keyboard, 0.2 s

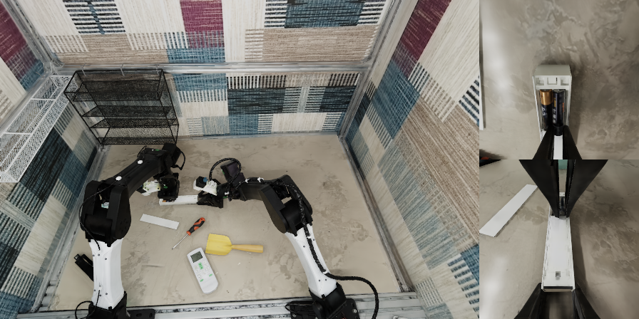R -164 879 513, -88 47 -4, -5 0 100, 28. L -265 856 512, 1 100 2, -5 -2 100, 9. Camera 891, -1 78 63, 100 1 0

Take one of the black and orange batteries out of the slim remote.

R> x28 L> d1 r14 x5
